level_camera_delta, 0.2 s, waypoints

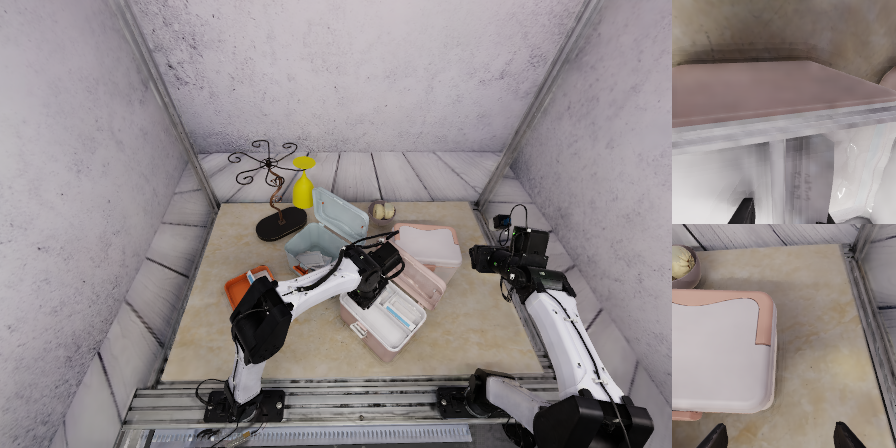R 420 655 457, 4 65 76, 100 0 -5, 61. L 106 776 381, 18 97 17, 69 -25 67, 28. Camera 900, 1 76 65, 100 -1 0

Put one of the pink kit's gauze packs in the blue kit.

R500500500499500500501 L496491497501499499493
